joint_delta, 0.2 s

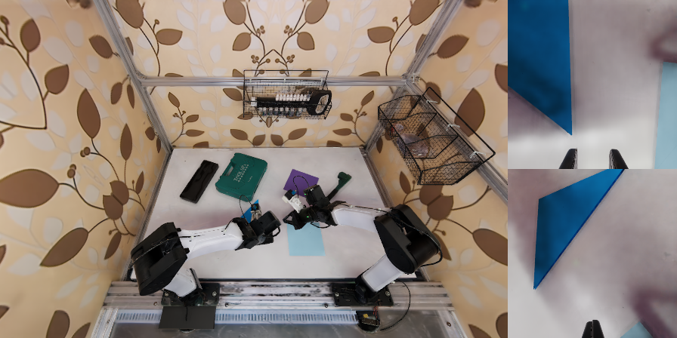R joints 28 94 43 -7 -32 0, 268 -56 55, 14 68 -72, 65 -61 -46, 0. L joints -59 86 46 -26 -11 -61, 201 43 69, 38 -24 -89, 3 -96 27, 22. Camera -120 70 883, 63 1 -78, 0 -100 -1

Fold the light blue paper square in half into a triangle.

R393388426402437173500 L487624659359584495501
